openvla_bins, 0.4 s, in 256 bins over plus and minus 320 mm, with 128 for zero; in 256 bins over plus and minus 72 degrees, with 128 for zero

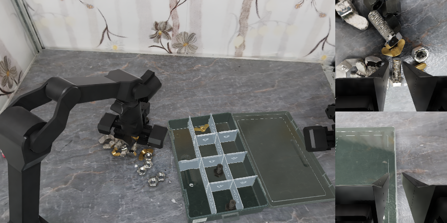R 415 78 766, -20 18 96, 98 -3 21, 22. L -95 96 815, 0 64 77, 96 23 -19, 24. Camera 701, 0 -64 -76

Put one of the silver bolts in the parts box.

128 128 128 128 128 128 67 128 128 128 128 128 128 15
